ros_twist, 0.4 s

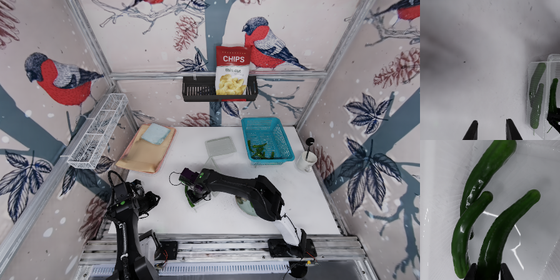R 221 127 41, 6 20 -98, 58 -81 -13, 18. L 196 316 89, 50 -29 -82, 35 -80 49, 26. Camera -107 60 898, 64 -1 -77, -2 -100 0

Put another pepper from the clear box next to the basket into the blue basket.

right_twist: {linear: {x: 0.001, y: 0.000, z: 0.049}, angular: {x: 0.00, y: 0.01, z: 0.01}}
right_gripper: {position: 0.016}
left_twist: {linear: {x: 0.000, y: 0.000, z: 0.000}, angular: {x: 0.00, y: 0.00, z: 0.00}}
left_gripper: {position: 0.026}
